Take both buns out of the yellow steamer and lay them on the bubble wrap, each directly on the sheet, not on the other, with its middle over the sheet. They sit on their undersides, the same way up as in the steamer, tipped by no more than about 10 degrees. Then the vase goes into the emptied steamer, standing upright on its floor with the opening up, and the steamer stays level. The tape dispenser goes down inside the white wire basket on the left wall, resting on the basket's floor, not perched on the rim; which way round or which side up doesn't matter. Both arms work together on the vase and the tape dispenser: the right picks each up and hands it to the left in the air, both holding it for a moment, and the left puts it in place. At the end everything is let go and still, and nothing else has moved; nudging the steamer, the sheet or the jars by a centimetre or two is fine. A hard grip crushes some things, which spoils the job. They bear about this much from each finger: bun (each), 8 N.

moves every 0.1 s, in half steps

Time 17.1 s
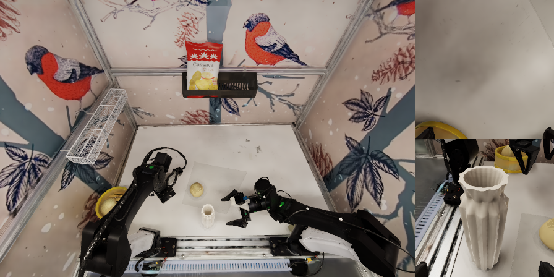C550 R522691308406531489490504599090 L446700332486598516565521427087

L338498438496514526500
L342498441494518527500
L345498447494520523500
L348500459496524520500
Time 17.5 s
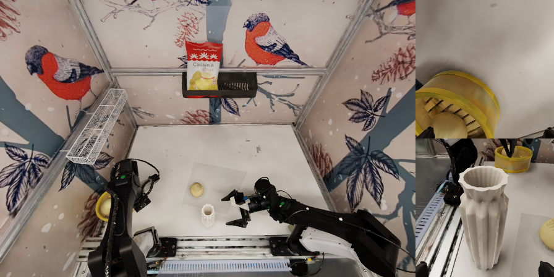C550 R522691308406531489490504599090 L417699323474596514566528430087

L355500472497526516500
L366502486499528510500
L390502504501530506500
L403490516506528505500
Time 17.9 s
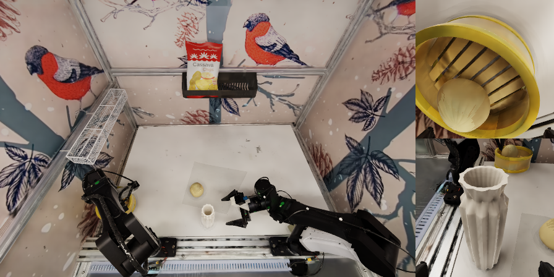C550 R522691308406531489490504599090 L396702317471595510563526427087

L430482524510524505500
L450482520508518503500
L475488516508514501500
L491490513506512501500
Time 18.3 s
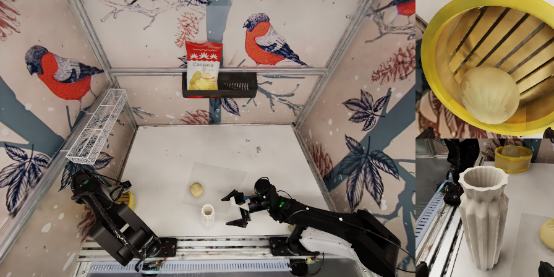C550 R522691308406531489490504599090 L388701318470595513558529424087

L499492510506508499500
L501492508506506499500
L503492508506504499500
L501492508506504499500
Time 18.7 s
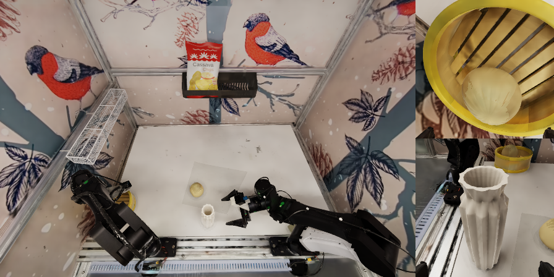C550 R522691308406531489490504599090 L388700319471594514556529423087

L501492506504504500500
L500492504
L500492502
L500494500
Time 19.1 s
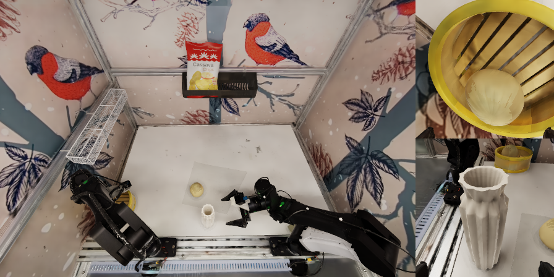C550 R522691308406531489490504599090 L388700320471594516555530422087

hold
hold
hold
hold
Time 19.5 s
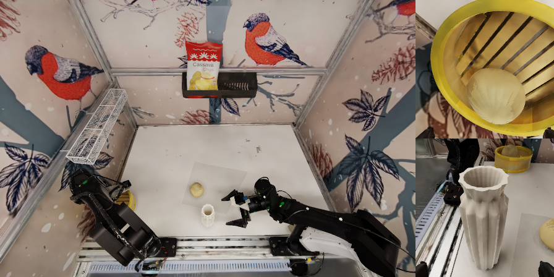C550 R522691308406531489490504599090 L388699320471594517555531423087

hold
hold
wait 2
L494516503496500496500
L490530503494498495500
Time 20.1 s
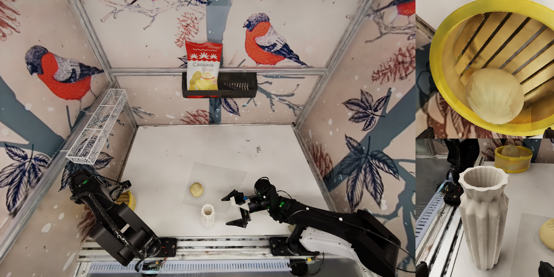C550 R522691308406531489490504599090 L388700320471594516555530422087

L484560503481498490500
L478582504471498488500
L478584502467498491500
L478572502469496495500
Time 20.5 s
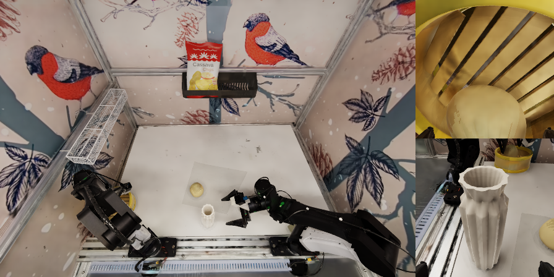C550 R522691308406531489490504599090 L386711319480598503557515419087

L482548502476496500500
L484534499482496502500
L490520497488496503500
L496514496492496501500
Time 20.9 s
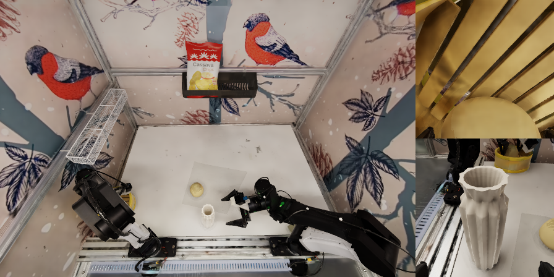C550 R522691308406531489490504599090 L384715320480598496558509419087

L498512496494498501500
L500512498494498501500
L502514496494498499480
L502516496494498499480
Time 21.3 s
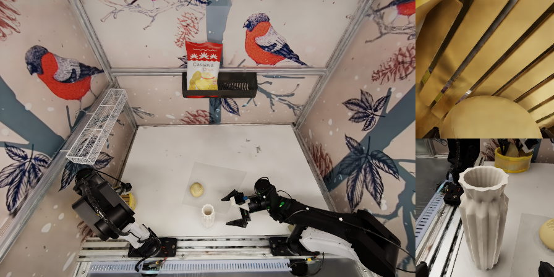C550 R522691308406531489490504599090 L384715319479598496558509419073

L502514496494498499489
L502510498
L502490498502500502500
L502470498506500505500
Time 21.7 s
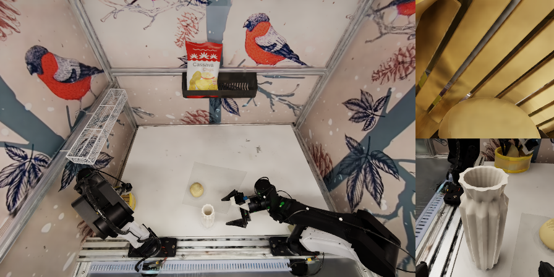C550 R522691308406531489490504599090 L384716320479598494558508419068

L502436500521500514500
L500404504532500525500
L502406502534502523500
L508432497527502516500
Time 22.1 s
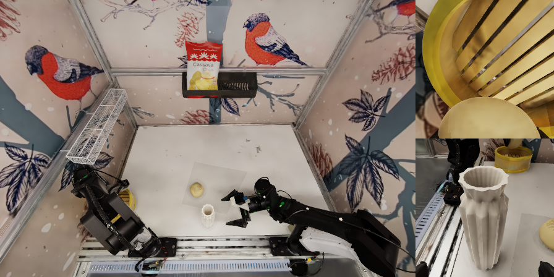C550 R522691308406531489490504599090 L382702321466594507557527422068

L512476495514502505500
L514500497506504497500
L512504497504504498500
L508500499504504500500
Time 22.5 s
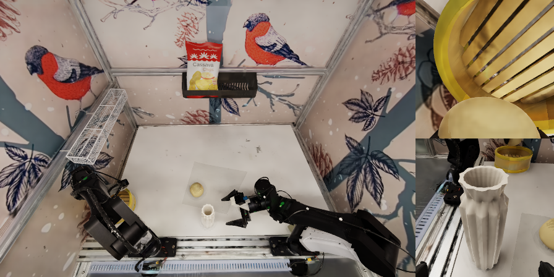C550 R522691308406531489490504599090 L382701321465593510557530423068

L508500499
L508498499
L504496500
L502494502
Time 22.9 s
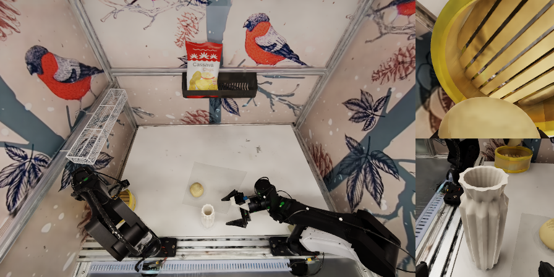C550 R522691308406531489490504599090 L383701321466593511556530423068

L500498500
hold
hold
hold
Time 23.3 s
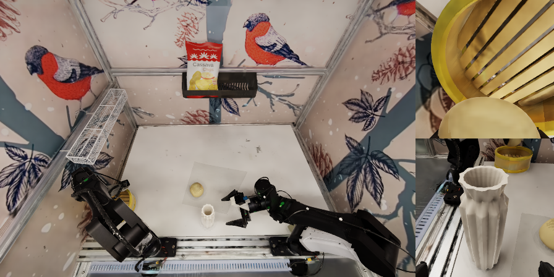C550 R522691308406531489490504599090 L383701321466593512556530423068

hold
hold
hold
L516498497
L532498495
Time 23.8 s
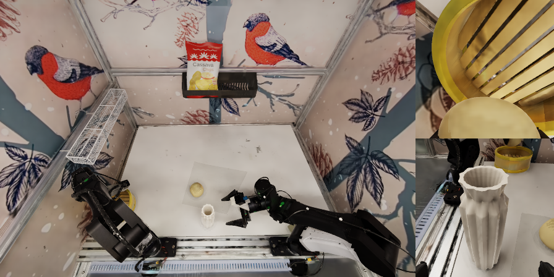C550 R522691308406531489490504599090 L384701320465593512555531423068

L569498490
L601498485
L634502496496496496500
L649504509491492493500
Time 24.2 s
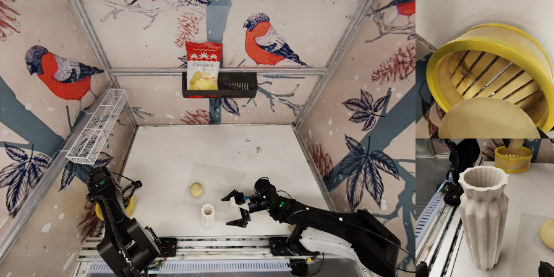C550 R522691308406531489490504599090 L401699322465592517550534420068

L653510533487488491500
L646516542483480491500
L635514555483474493500
L623502572488470499500
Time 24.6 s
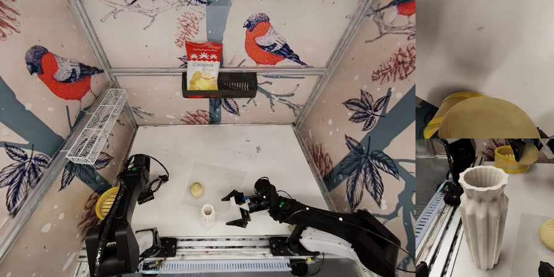C550 R522691308406531489490504599090 L428703332472595510546523414068

L620496586492470501500
L620498588492472501500
L624502586492476499500
L628502581490478499500
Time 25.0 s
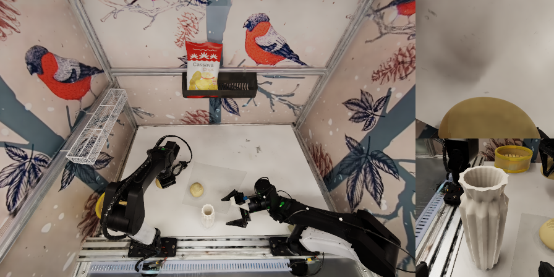C550 R522691308406531489490504599090 L450703349473596506552520417068

L635504573490482497500
L640506566488484497500
L643508548484486497500
L643510534482488500500
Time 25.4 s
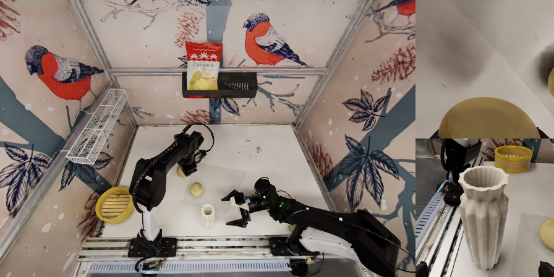C550 R522691308406531489490504599090 L475704363477597503555516418068

L628522515482490500500
L611534502482490502500
L571558490482490506500
L543576488485492507500
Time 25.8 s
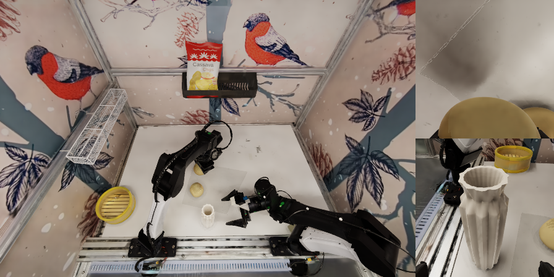C550 R522691308406531489490504599090 L494709366480598498556510418068

L513582487489492507500
L503580492493494507500
L501566492495496506500
L501556494497498506500
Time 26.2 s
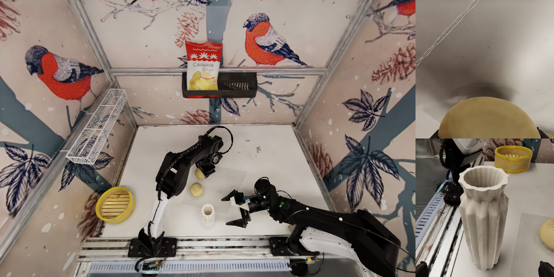C550 R522691308406531489490504599090 L495718366479598495557508419068

L501540494497498506500
L497530492497498506500
L497524492495498506500
L495522488495498506500
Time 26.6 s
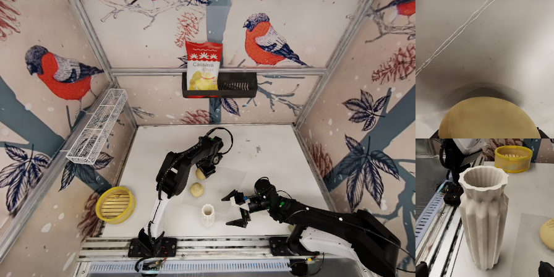C550 R522691308406531489490504599090 L495720367480598497558509419068

L495522486493500507500
L495522486493500509500
L495518488493500507500
L493512491495498506500
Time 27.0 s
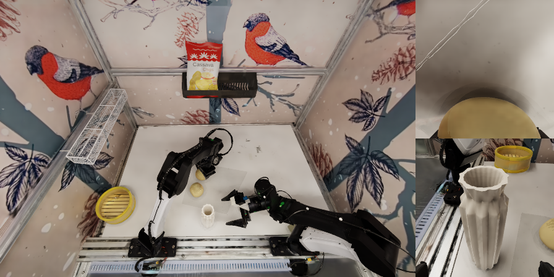C550 R522691308406531489490504599090 L495722366479598495558508419068

L495506492496500504500
L495504492
L495504492
L495504492
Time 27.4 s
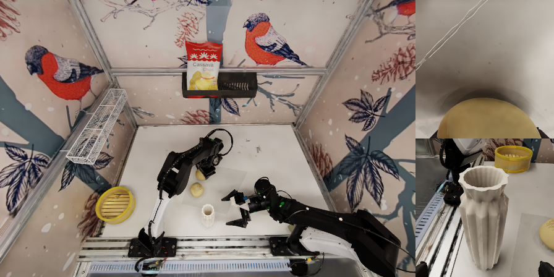C550 R522691308406531489490504599090 L495722366478597495558509419068

L495502492
L495502494
L497500494
L498502496
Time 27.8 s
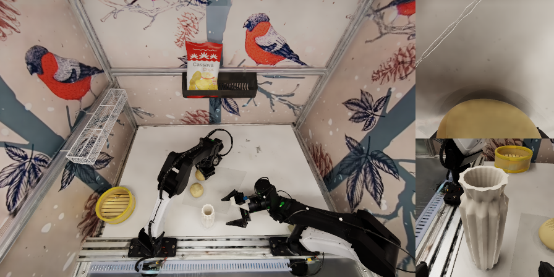C550 R522691308406531489490504599090 L494723365477597494558509419068

hold
hold
hold
R486506499 L500500500500500500522
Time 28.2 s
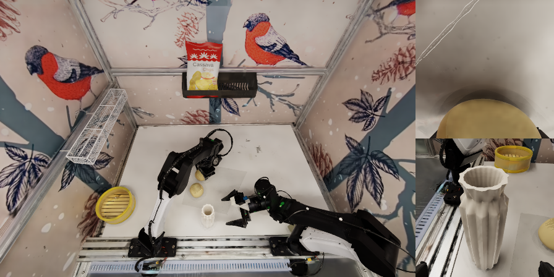C550 R522691308406531489490504599090 L494723365477597494558509419073

R474514496500500504500 L502498500500500500522
R451524496499500508500 L502498502502500500513
R438526499501504514500 L507492507
R430522502504506518500 L509478509506500495500
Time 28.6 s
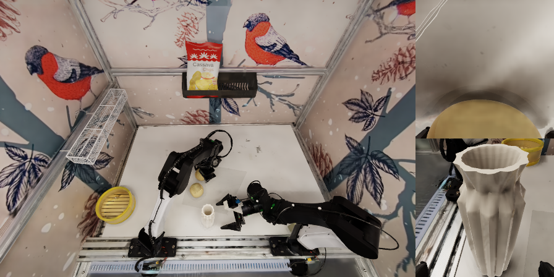C550 R515699305407533485487509599090 L493724363475596491558507419090

R426510506506508524500 L509466511506500495500
R431494510508508527500 L509438511506500495500
R437486514508508527500 L511410515508500495500
R447470517508508527500 L512398517509500493500
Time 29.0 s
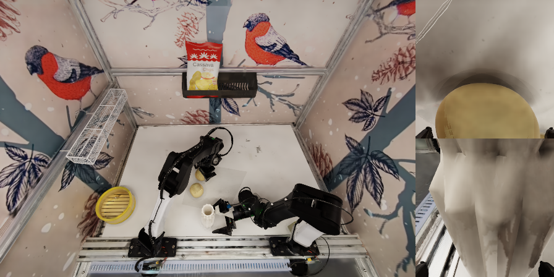C550 R507706303406529485487509599090 L493718364475596490558507419090

R455464518508508525500 L507396511510500495500
R469464515508506519500 L503412506508500495500
R479470512505504516500 L503424506508500495500
R487476511505504512500 L505440506508500495500
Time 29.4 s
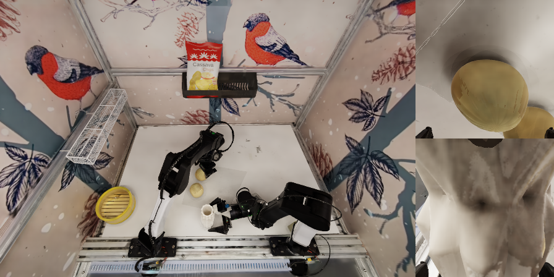C550 R503704304403523487488506599090 L493710364474596489558507419090

R489482509503504508500 L505450508509500493500
R491488507503502506460 L507460509511500493500
R491490507502502504460 L507464511511500493500
R492490505502502504474 L509464513511500493500
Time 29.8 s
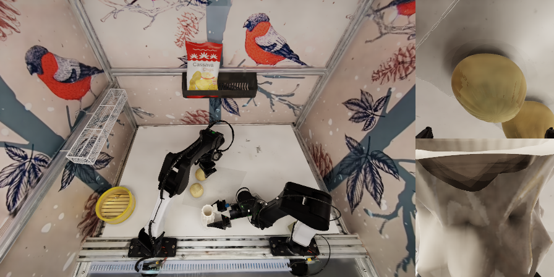C550 R503703305403522488489505599058 L493709363474596488558506419090

R494492505502502504488 L509464513511500493500
R494492505502500504488 L509464513511500493500
R496492502502500504488 L507470511511500493500
R496492502 L505480508508500495500
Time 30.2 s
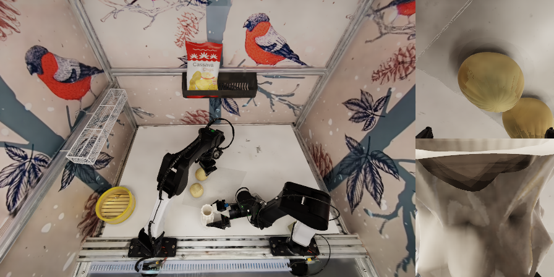C550 R502703305403521489490505599058 L494706364476597492558508419090

R498492500 L503492506
R498492500 L502504504
R498492500 L502508504
R500492500 L502508504
R500492500 L502508504
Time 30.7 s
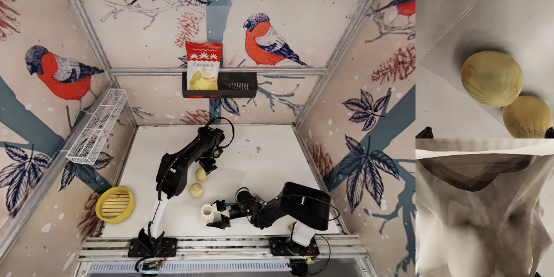C550 R502703305403522489490505599058 L494704365477597494558509419090

R498492500 L500508502
R500492500 L500508500
R500492500 L500508500
R500494500 L500508498
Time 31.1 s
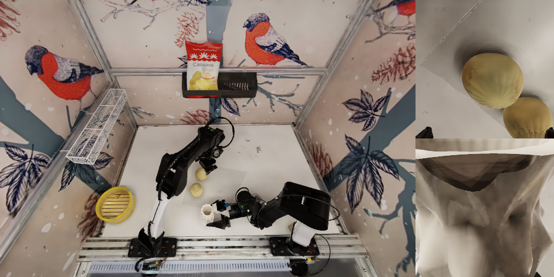C550 R502703305403521489490505599058 L495704365477597494558509419090

R500494500 L498508498
R500496500 L498508498
L498508498
L498508498
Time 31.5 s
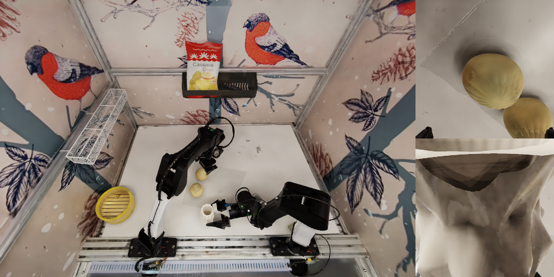C550 R502702306403520489490504599058 L495704366478597495558509419090

L498506498
L498506498
L498504498
hold
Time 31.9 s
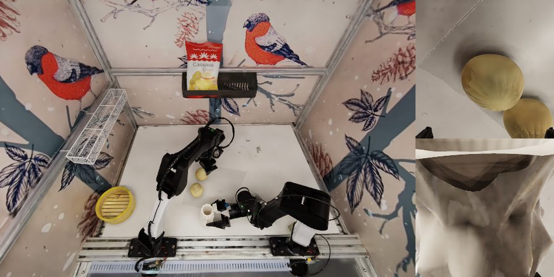C550 R502702306403520489490504599058 L495705365477597494558509419090

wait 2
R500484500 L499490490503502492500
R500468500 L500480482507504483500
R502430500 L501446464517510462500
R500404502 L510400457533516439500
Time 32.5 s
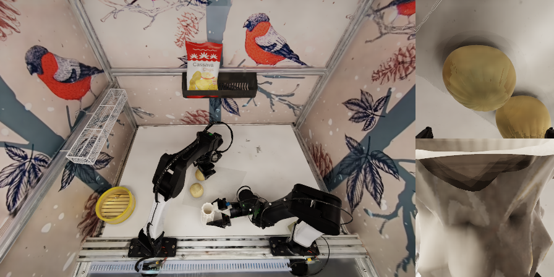C550 R502695306402518489490503599058 L493706359481598492557504418090

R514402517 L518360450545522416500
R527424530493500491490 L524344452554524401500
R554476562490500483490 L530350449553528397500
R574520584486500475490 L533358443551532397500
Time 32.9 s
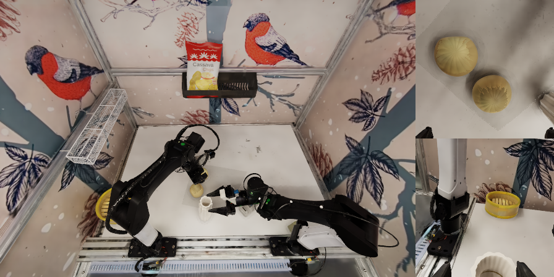C550 R506674314401509492492495600049 L492685346524596512551498414090

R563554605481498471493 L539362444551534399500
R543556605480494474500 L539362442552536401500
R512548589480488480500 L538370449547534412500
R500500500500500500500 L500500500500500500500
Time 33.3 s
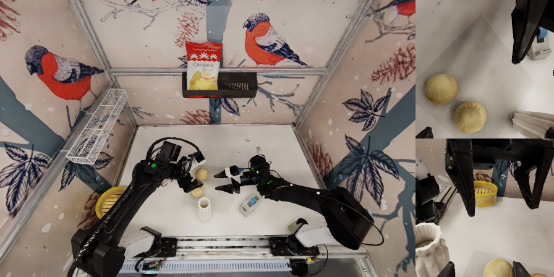C550 R512674334401514496495495600045 L494669337561575525542496409090

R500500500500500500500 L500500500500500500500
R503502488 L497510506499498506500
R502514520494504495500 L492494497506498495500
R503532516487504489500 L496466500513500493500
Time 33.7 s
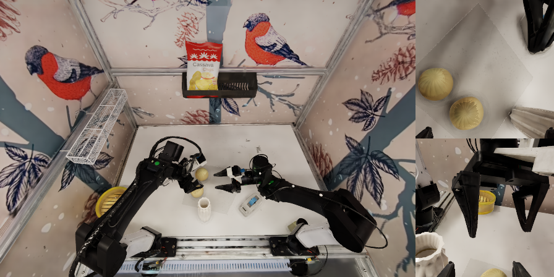C550 R511670332401509496494489599045 L494674337557579520543492410090

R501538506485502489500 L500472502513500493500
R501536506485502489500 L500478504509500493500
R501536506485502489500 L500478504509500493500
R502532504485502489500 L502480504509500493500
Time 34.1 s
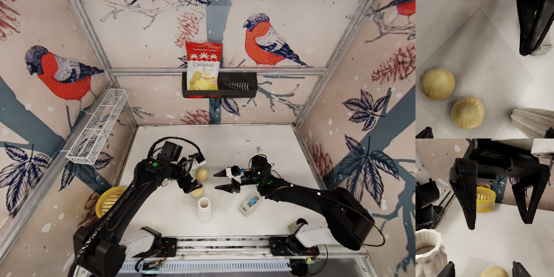C550 R511672333401511496495491599045 L493673337558579522543494410090

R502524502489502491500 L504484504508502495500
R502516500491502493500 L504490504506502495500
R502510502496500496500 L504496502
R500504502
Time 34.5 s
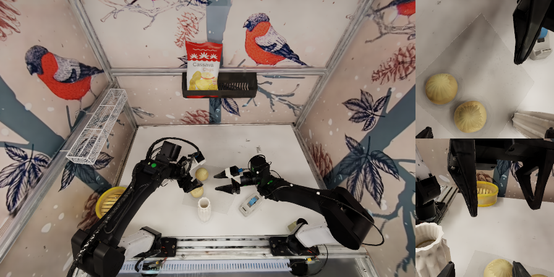C550 R512674333401514495495496600045 L494671338559577524543495410090

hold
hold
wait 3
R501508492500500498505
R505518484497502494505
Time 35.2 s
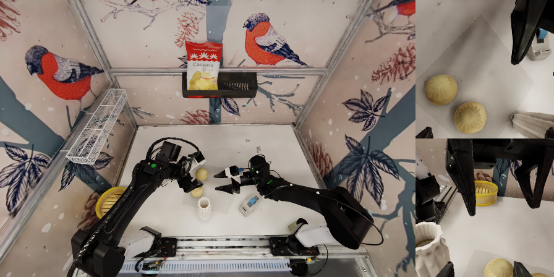C550 R512675333401514496495496600048 L494671338560576524543495410090

R513546465493502487516
R521570446488504481513
R528592425486504475522
R529600421486506473516
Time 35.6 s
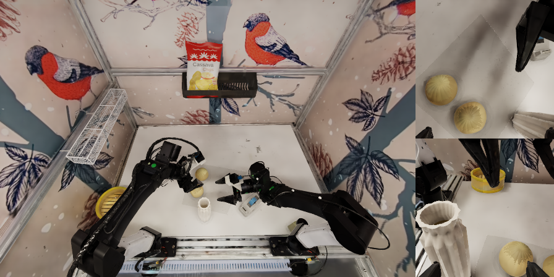C550 R514684325403523495496503600073 L494671338560576524543495410090

R528590431488506475518
R525580444490508477510
R521556462492508483508
R516540473495506488500
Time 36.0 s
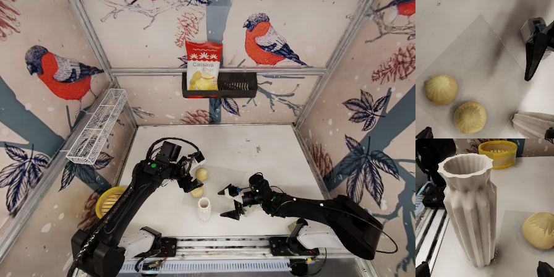C550 R518695316406533495498508600089 L494671338560576524543495410090

R513524485497506492500
R509516489497504494500
R507510489
R507510489
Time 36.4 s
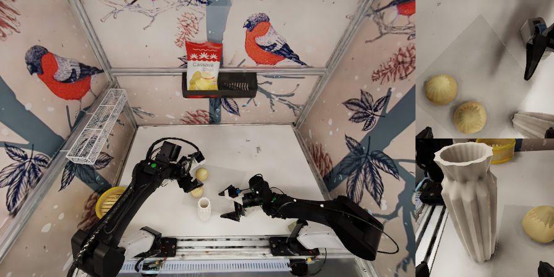C550 R518696316406535497500508600089 L494671338560576524543495410090

R507508489
R507508489
R507508489
R505506492
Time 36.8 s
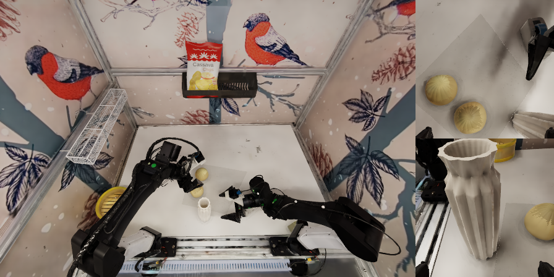C550 R519697315407535497500509600089 L494671338560576524543495410090

R502504496
hold
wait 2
R486502499501498506500
R472506496501498510500
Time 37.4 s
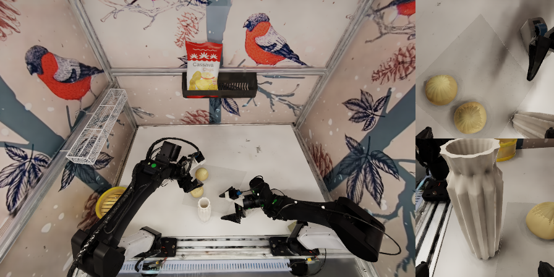C550 R518697314406535496500510600089 L494671338560576524543495410090

R447510495503498516500
R432508498506498522500
R422498503510500527500
R418486509513502533500
